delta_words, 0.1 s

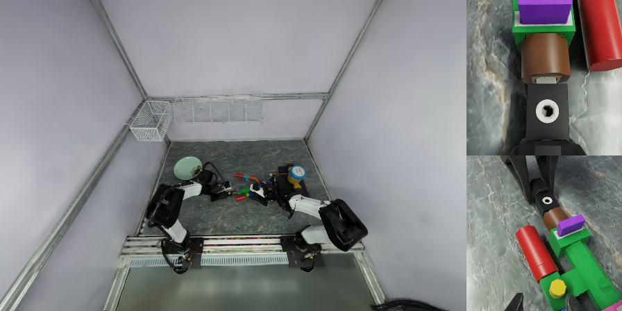R 100 817 347, -83 52 22, 24 -2 97, 29. L -69 872 376, 64 76 9, 19 -4 -98, 30. Camera 889, -1 78 62, 100 1 0

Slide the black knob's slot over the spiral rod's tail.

R right 0 tipaway 0 open 1 L left 1 away 7 tipaway 2 ccw 1 tipleft 1 close 30
